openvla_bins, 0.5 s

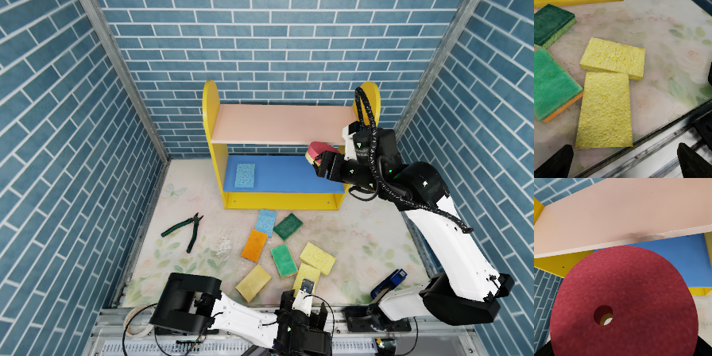R 167 -38 633, -34 -22 91, 91 15 38, 82. L 129 385 736, 41 -14 90, 90 24 -38, 93. Camera 894, 0 -63 -77

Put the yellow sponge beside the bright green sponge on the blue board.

128 124 127 132 131 125 113 129 132 131 129 126 128 255
